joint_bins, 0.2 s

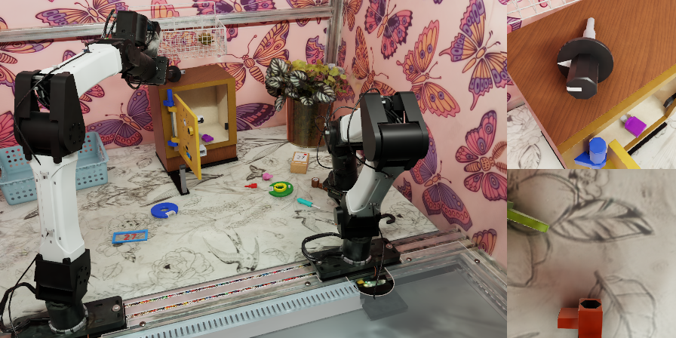R joints -11 63 26 -45 13 46, 158 -369 34, 12 -23 -97, -85 -52 2, 24. L joints -30 103 104 -31 -1 1, 463 39 327, 75 -43 -50, -50 -87 -1, 3. Camera -685 148 715, 82 -26 -51, -30 -95 0

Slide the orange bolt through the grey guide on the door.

128 129 129 128 127 128 0 128 128 128 128 128 128 6
